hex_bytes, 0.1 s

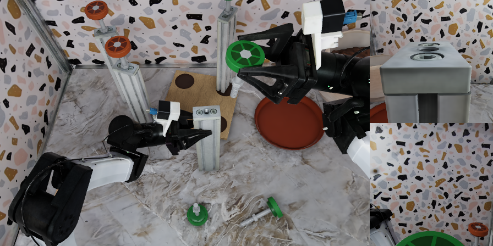R 68 341 318, -97 -24 10, 11 -2 99, 58. L 0 605 354, 99 -16 3, 3 1 -100, 30. Camera 853, -7 85 52, 100 8 0

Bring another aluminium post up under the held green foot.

70E8198718FC7A17F9D12800805800800800800FFF
